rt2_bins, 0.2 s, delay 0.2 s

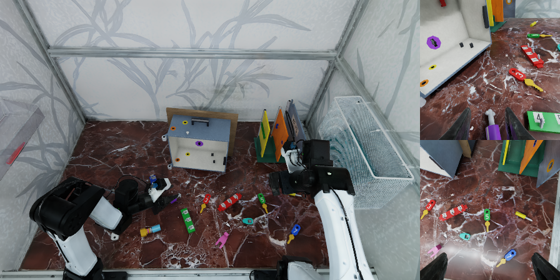R 248 -302 239, 51 10 -86, 18 -98 -1, 93. L 299 81 71, 51 -80 -32, -86 -49 -14, 40. Camera -151 -43 902, 65 -2 -76, -1 -100 2

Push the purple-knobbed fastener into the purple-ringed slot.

0 128 128 128 128 128 128 0 123 132 122 127 134 131 145
